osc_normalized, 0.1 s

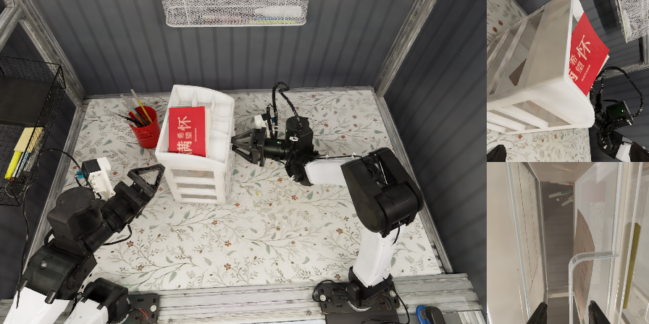R 386 -5 173, 27 96 -11, -4 -11 -99, 29. L 232 183 265, 82 -49 -30, 1 -52 86, 96. Camera -94 -2 851, 53 -3 -85, -5 -100 0

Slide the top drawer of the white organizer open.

[-0.005, 0.007, -0.012, 0.000, 0.012, 0.000, 0.86, 0.000, 0.000, 0.000, 0.000, 0.000, 0.000, -0.99]
